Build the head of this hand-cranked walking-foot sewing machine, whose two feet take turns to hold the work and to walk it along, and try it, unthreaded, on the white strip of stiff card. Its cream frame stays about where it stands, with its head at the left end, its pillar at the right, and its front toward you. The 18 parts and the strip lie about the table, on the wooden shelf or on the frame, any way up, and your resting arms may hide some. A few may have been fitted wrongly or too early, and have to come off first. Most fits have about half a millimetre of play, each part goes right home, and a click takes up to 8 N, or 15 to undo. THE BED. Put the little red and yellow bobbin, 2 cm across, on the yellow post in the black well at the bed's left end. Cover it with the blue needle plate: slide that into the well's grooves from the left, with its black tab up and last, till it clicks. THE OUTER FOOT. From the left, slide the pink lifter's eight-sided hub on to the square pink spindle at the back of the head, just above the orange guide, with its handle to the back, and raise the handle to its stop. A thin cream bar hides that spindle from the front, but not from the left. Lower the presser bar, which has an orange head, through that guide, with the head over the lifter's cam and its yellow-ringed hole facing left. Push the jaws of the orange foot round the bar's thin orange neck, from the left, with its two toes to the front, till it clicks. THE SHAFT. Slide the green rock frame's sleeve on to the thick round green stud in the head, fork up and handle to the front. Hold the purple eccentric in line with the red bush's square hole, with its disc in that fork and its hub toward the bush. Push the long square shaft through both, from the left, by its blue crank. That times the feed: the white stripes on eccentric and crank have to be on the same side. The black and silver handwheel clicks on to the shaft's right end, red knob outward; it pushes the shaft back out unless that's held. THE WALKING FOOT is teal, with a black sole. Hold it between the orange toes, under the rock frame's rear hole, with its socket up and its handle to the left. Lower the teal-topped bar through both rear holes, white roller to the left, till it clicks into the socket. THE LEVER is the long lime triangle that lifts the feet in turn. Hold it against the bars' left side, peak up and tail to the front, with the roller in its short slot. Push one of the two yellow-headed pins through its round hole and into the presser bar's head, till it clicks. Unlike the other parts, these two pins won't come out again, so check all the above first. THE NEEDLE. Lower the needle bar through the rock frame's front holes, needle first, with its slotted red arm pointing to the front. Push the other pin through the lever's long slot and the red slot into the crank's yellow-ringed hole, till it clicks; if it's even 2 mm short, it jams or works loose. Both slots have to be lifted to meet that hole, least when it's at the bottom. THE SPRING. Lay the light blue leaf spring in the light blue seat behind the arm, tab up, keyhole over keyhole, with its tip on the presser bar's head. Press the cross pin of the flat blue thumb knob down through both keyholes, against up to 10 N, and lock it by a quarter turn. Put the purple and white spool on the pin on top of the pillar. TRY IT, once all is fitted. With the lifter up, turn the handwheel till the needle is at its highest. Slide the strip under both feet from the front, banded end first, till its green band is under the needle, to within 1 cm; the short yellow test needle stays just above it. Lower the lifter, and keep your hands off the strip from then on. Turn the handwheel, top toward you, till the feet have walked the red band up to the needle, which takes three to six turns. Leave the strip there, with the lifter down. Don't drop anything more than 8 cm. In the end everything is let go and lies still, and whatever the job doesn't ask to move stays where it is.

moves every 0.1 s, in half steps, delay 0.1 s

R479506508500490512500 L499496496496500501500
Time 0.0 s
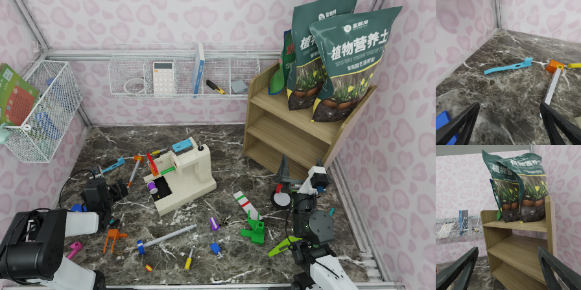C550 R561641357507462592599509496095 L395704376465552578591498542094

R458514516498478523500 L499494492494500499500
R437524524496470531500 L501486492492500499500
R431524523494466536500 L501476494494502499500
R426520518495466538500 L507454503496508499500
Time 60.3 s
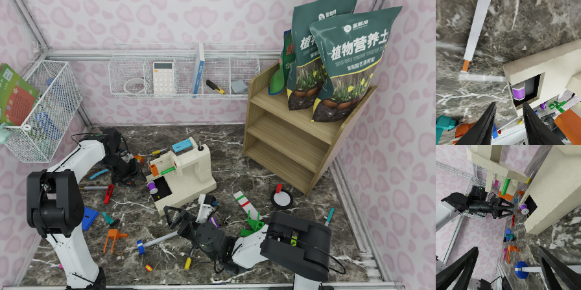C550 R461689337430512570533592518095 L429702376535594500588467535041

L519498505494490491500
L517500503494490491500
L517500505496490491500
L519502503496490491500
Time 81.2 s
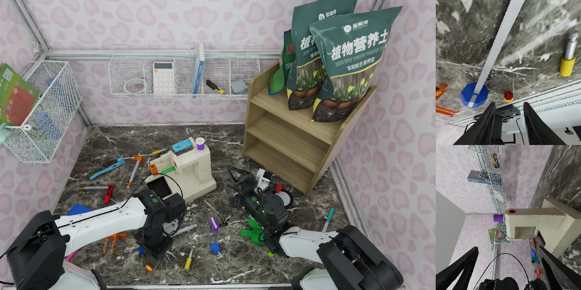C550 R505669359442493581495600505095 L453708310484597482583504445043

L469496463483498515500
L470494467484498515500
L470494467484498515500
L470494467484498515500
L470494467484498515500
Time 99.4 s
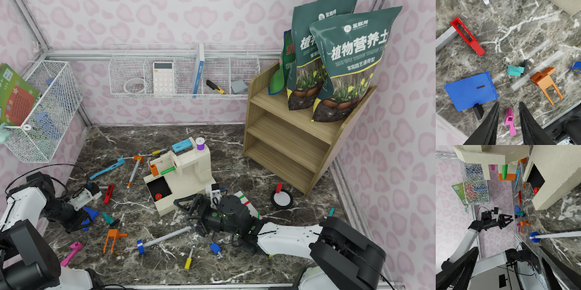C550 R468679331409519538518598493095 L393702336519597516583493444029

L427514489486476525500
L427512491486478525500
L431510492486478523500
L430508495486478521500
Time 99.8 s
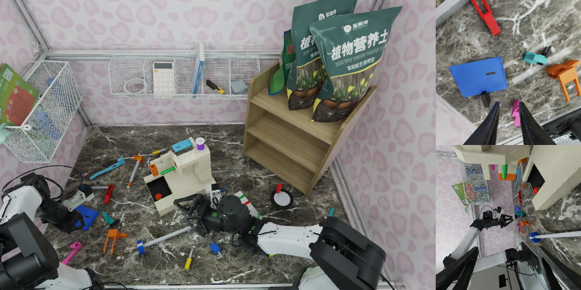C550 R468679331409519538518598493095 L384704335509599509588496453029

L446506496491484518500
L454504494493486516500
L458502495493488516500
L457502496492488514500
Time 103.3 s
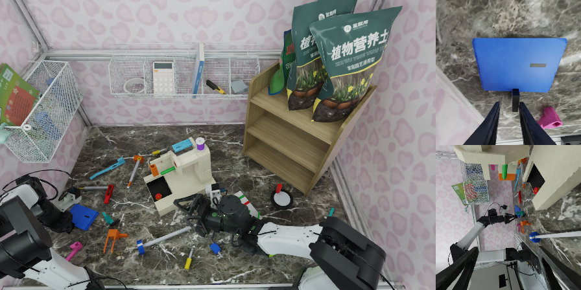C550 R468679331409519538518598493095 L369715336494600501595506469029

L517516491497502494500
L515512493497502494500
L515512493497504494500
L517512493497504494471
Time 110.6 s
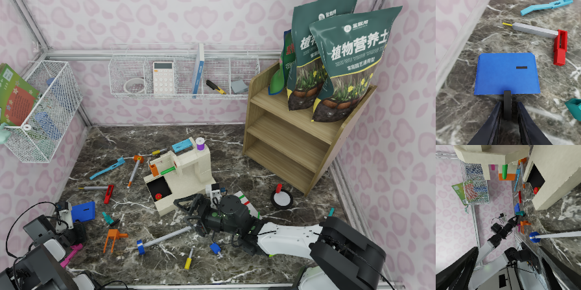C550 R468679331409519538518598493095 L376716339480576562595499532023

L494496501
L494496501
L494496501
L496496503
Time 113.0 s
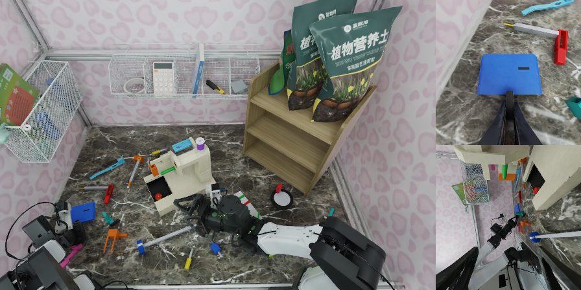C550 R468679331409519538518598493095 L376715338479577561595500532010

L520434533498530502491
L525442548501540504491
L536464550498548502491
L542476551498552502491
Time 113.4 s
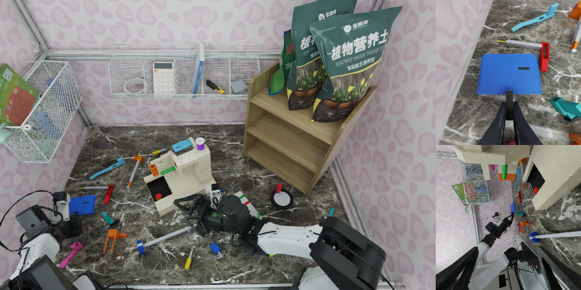C550 R468679331409519538518598493095 L378706343484577562598503521010

L548478550500554502491
L550476552502556502491
L556478549504556501491
L561480546506556499491
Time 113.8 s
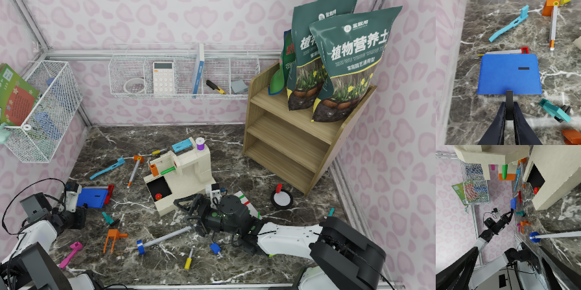C550 R468679331409519538518598493095 L384704350499578563600505496010

L566484539506556497491
L569486534505556495491
L568486526503556493491
L569486520502558491491
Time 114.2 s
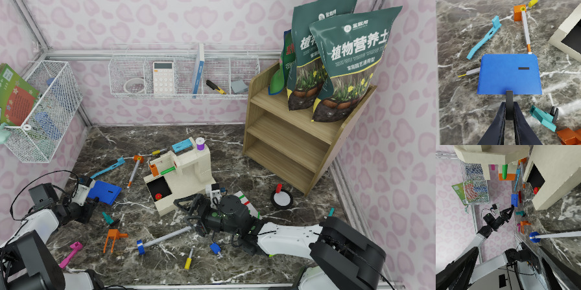C550 R468679331409519538518598493095 L393704355514578561596505471010

L567486510500558490491
L566488504500558488491
L562488495498556488491
L557490489498554488491
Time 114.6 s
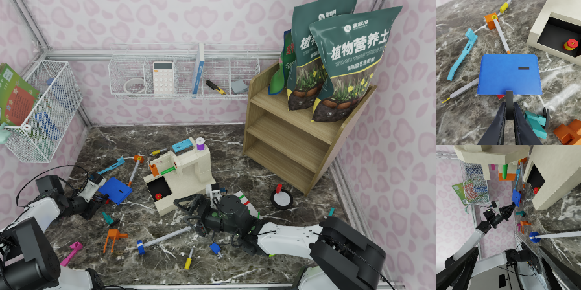C550 R468679331409519538518598493095 L400704358530578555585504448010

L554490484500550490491
L551492480500548490491
L549496479500542490491
L547496481502538489491
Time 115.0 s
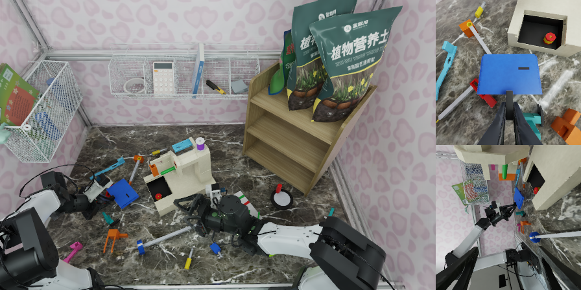C550 R468679331409519538518598493095 L405704356541579546572504430010

L546496483502534487491
L544496486502530487491
L543496490502524487491
L544496494502520487491
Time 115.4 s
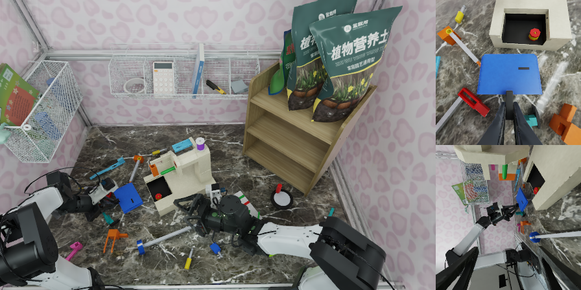C550 R468679331409519538518598493095 L409706354547579540561504421010

L540494497502516487491
L538496495499510486491
L536498495497508486491
L536498495497506486491
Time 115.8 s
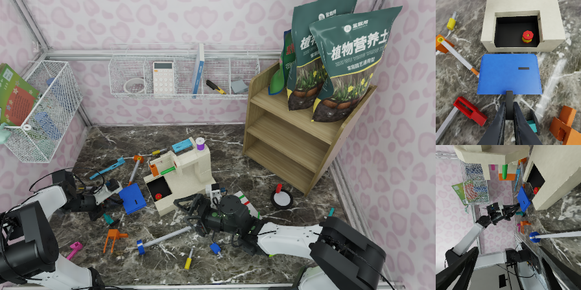C550 R468679331409519538518598493095 L412707354549578538555506417010

L537500493495504485491
L535502492493502485491
L529500491493502485491
L523498490493500485491
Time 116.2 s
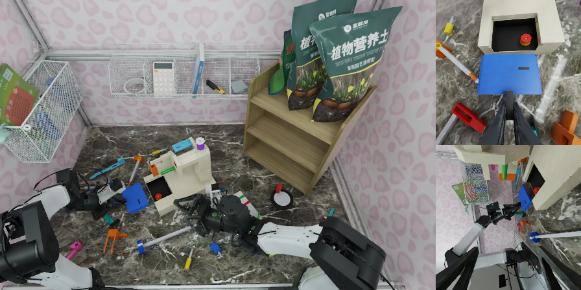C550 R468679331409519538518598493095 L414707355550578538553507416010

L520498488493500485491
L520498488493500485491
L520498488493500485491
L518498489494500487491
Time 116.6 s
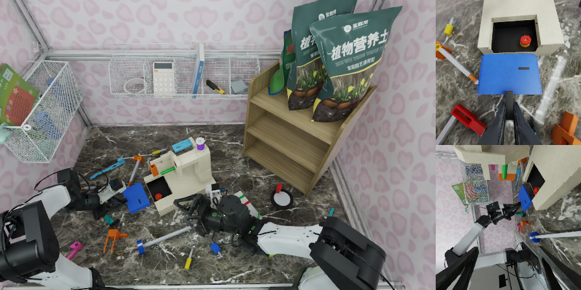C550 R468679331409519538518598493095 L415707355551577538553506416010

L514500489494500491491
L511500492495500493491
L507500493
L503500495
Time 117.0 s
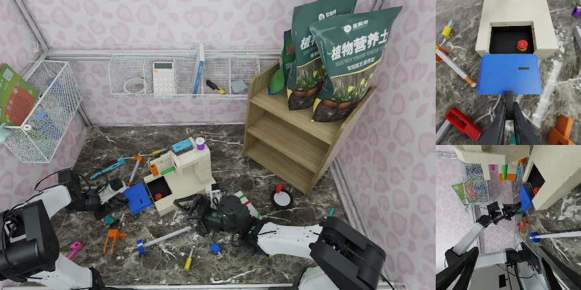C550 R468679331409519538518598493095 L417707354554576537554502416010

hold
hold
hold
hold
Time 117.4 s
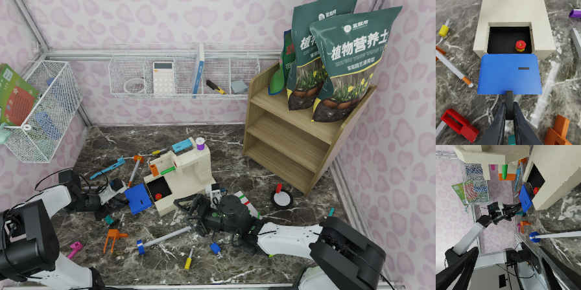C550 R468679331409519538518598493095 L417707354555575536554501416010

L503500506
L510500508
L510498508
L505500507
L497500507
L495500507
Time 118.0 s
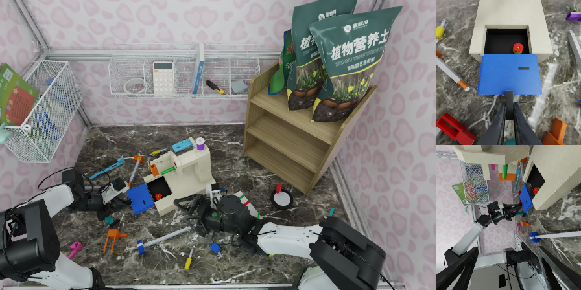C550 R468679331409519538518598493095 L419707354556575534553499415010

L495500507
L495500507
L495500507
L497500505
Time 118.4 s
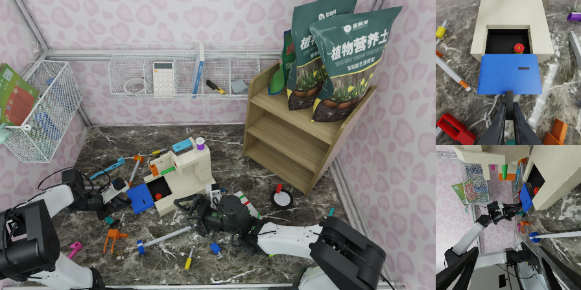C550 R468679331409519538518598493095 L419707354556575535554499416010

hold
hold
hold
hold
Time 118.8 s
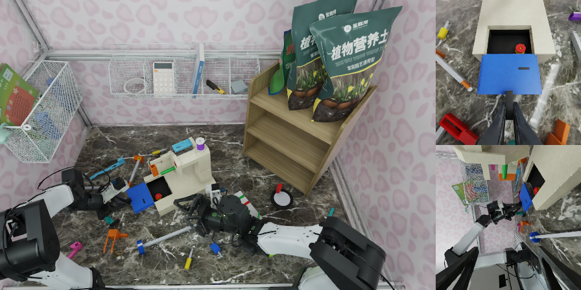C550 R468679331409519538518598493095 L419707355555575535554500416010

hold
L498502498
L495502497
L495502497
L496502499
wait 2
L500500502
L505500505
L509498506
L509498506
L511496506
L511496504
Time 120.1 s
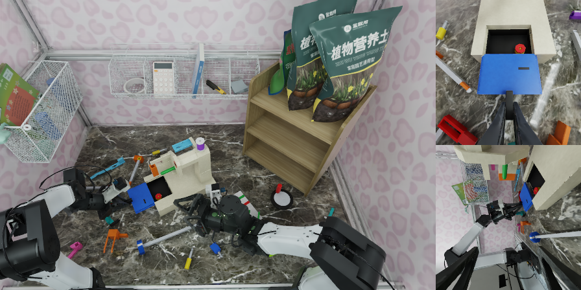C550 R468679331409519538518598493095 L420707355555576535553501415010

L509496504
L507496503
L506496501
L504498499
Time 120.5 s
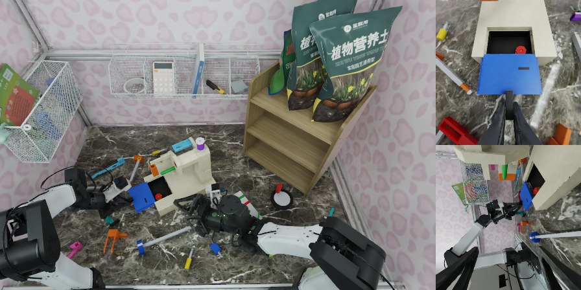C550 R468679331409519538518598493095 L420707356555576536554501416010

L504498499
L504498499
hold
hold
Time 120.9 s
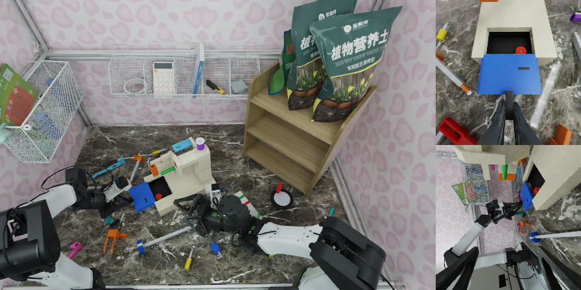C550 R468679331409519538518598493095 L421707356555576536554501416010

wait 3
L505500503
L508500509
L510500512
L513500514
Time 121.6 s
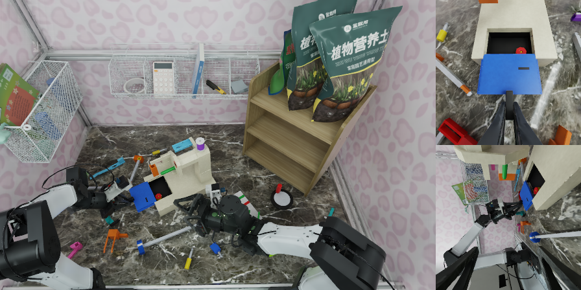C550 R468679331409519538518598493095 L421707356554576536554501416010

L515500514
L513500514
L515500514
L515500516
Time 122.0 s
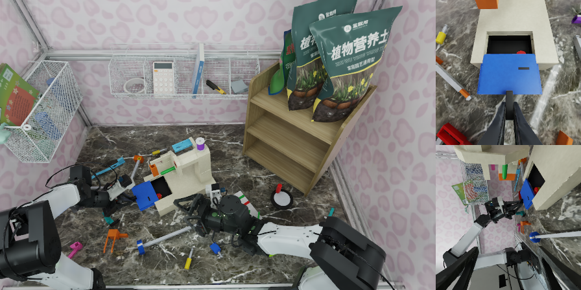C550 R468679331409519538518598493095 L423707357554576536554501416010

L515500514
L515500516
L517502515
L517500515
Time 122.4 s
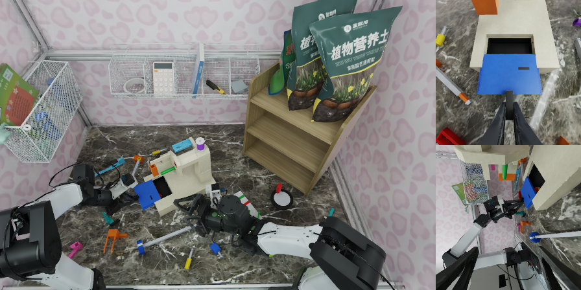C550 R468679331409519538518598493095 L425706358554576536555501416010

L517502515
L517502517
L517502517
L521502516
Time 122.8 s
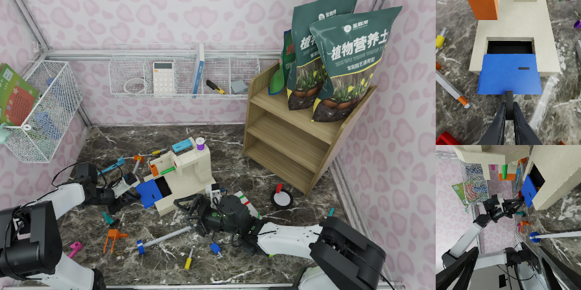C550 R468679331409519538518598493095 L427706359554576536555501416010

L526502518
L500500500500500500491
hold
hold
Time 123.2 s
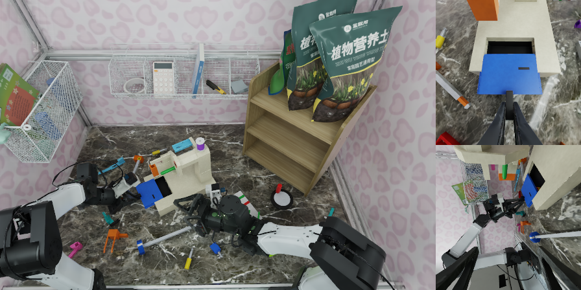C550 R468679331409519538518598493095 L427706359553577536555501417010

hold
L501496504503502495491
L501494506505504493491
L505494503505504493491
L509494502505504493491
L511498502505504493491
L511500502505504493491
L511504502505504495491
L511506504503504495491
L509506506503504495491
L510506508501504494491
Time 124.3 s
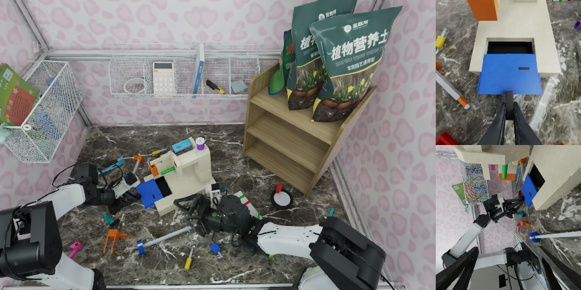C550 R468679331409519538518598493095 L427707359554576536555501417010

L510504510501504494491
L510500512501504494491
L512498512501504496491
L513494514503504495491
L514496512503504495491
L516500511503504495491
L516500511503504495491
L516500509503504495491
L516500511503504495491
L516500511503504495491
L516500509503504495491
L516500511503504495491
L516500509503504495491
L516500511503504495491
L516500511503504495491
L517500513503504495491
L523500516503504495491
L530500517503504495491
L530500517503504495491
L528500517503504495491
L500500500500500500491
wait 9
L505496505502502500491
L506492509506502497491
L506490511508502497491
L513490514506502497491
L517490517506502497491
L517490517506502497491
L500500500500500500491
hold
hold
hold
L505496505502500500491
L508494511504502497491
L508494511506502497491
L513494514
L517494517
L522494520
L500500500500500500491
hold
hold
hold
L498502500502504498491
L494502501501506496491
L494502501501506496491
L494502501501506496491
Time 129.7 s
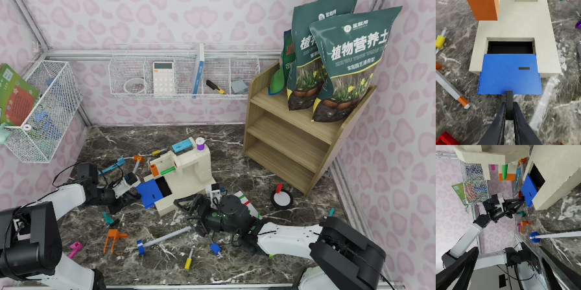C550 R468679331409519538518598493095 L427707359553576536555501417010

L494502501501506496491
L494502501
L494500501
L494500501
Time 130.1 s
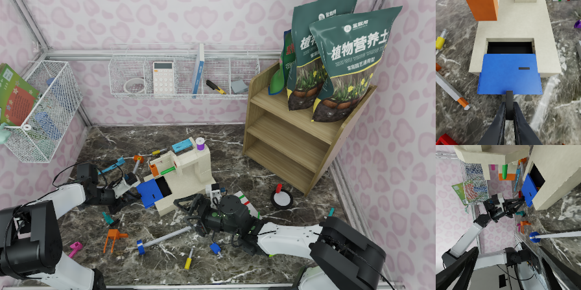C550 R468679331409519538518598493095 L427707359554576536554501416010

hold
hold
hold
hold
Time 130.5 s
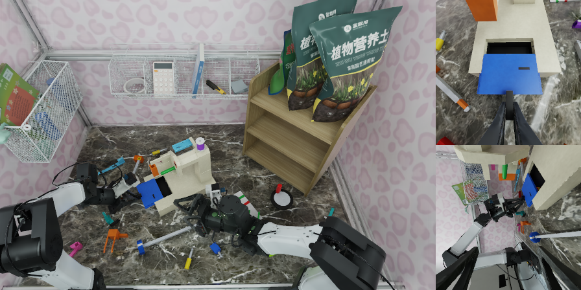C550 R468679331409519538518598493095 L427707360556575535553501415010

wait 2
L503498504
L509498506
L509498506
L512498508
L514498512
L519498513
L521498514
L525498516
L527498515
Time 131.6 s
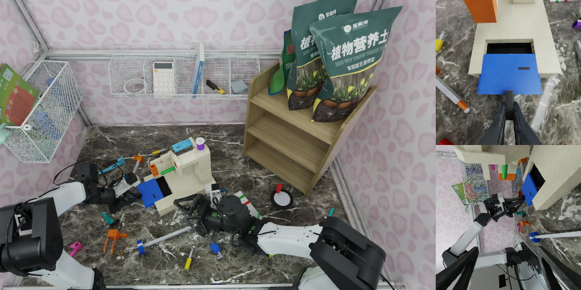C550 R468679331409519538518598493095 L428707360556575535552501415010

L527498515
L529498513
L525500512
L520500511
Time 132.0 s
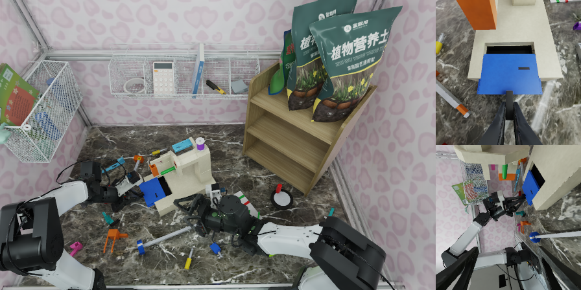C550 R468679331409519538518598493095 L429707361555576535553501415010

L518500509
L518500509
L518500507
L518500507
L513500506
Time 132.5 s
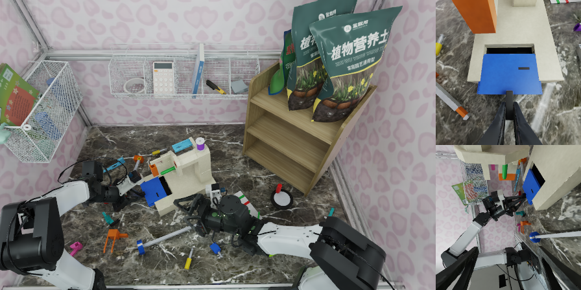C550 R468679331409519538518598493095 L431707362555576535553501415010

L509500504
L504500501
hold
hold
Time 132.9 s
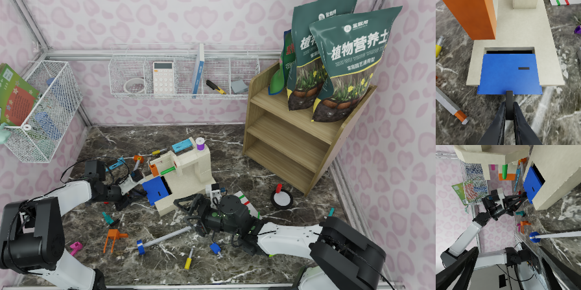C550 R468679331409519538518598493095 L432707362555575535553501415010

hold
L505500503
L510498508
L514498510
L516498511
L519496513
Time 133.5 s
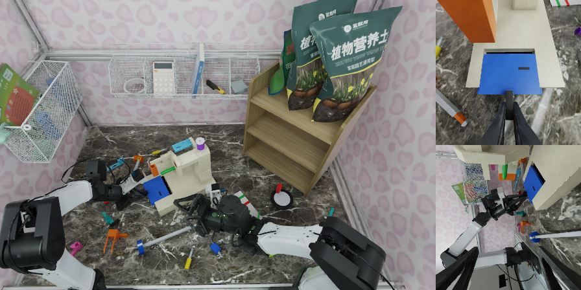C550 R468679331409519538518598493095 L433707363555575535553501415010

L521496514502500498491
L523492514504502497491
L523490514505504495491
L525488516507506493491
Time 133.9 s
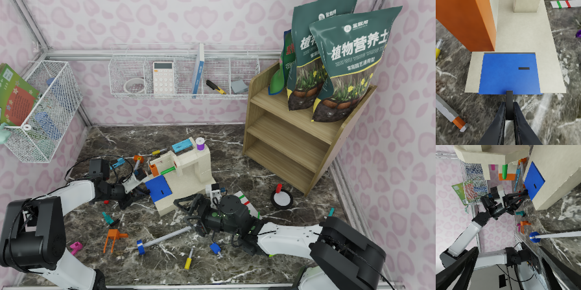C550 R468679331409519538518598493095 L435707364555575536554501416010

L525484516509506492491
L528480517512508490491
L532476521514510487491
L535474522516510487491
L539470525517512485491
L541468525517512485491
L545466526519514482491
L544466527519514482491
L544466527519514482491
L544466527519514482491
L544466527519514482491
L544466527519514482491
L544466527519514482491
L544466527519514482491
L544466527519514482491
L535474522516510487491
L528480517512508490491
L523484514509506492491
L523484514509506492491
L518488511507506493491
L514492508505504495491
L509494506504502497491
L507498503502502498491
L502502500500500500491
hold
L502502500500500500528
L502502500500500500528
L500502500498500500521
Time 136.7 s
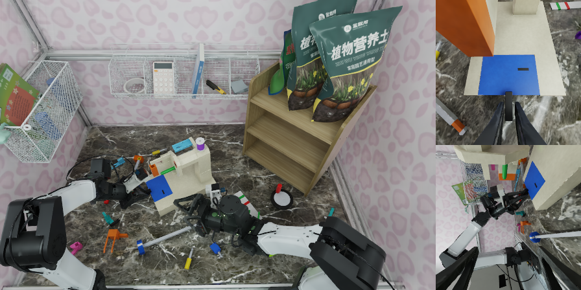C550 R468679331409519538518598493095 L436706364557575535553500415026

L488506502
L484506503499494504500
L485506505499494506500
L487506505499496506500
L486506503499496506500
L488504502499496504500
